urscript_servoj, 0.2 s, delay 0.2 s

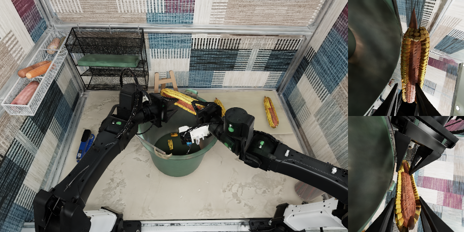R joints 54 74 65 0 21 -94, 305 5 348, 83 54 -17, 8 18 98, 47. L joints -22 73 68 -15 31 -95, 340 78 329, 56 -77 -31, 40 -8 91, 32. Camera -147 94 885, 62 -2 -79, -2 -100 1
servoj([0.9499, 1.2941, 1.1266, 0.0026, 0.3656, -1.6391]) # right
rq_move(126) # right
servoj([-0.3762, 1.2677, 1.1817, -0.2696, 0.5386, -1.6517]) # left
rq_move(167) # left

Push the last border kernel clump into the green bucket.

servoj([0.9433, 1.2937, 1.1284, 0.0046, 0.4082, -1.6408]) # right
rq_move(247) # right
servoj([-0.3572, 1.2350, 1.1944, -0.2986, 0.5633, -1.6305]) # left
